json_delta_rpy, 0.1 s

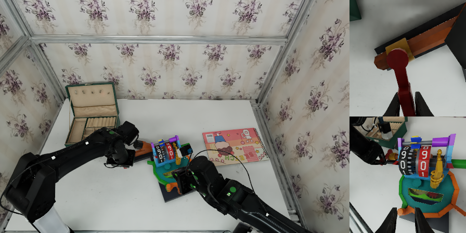R 211 -84 175, 57 56 -61, 52 -81 -26, 24. L 297 134 72, 16 0 -99, -8 -100 -1, 20. Camera -113 -62 867, 65 -1 -76, 0 -100 2

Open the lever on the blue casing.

{"left": {"position": {"x": 1.2, "y": 4.0, "z": 0.2}, "rotation": {"roll": 0.6, "pitch": 0.0, "yaw": -3.9}, "grip": 0.21}}
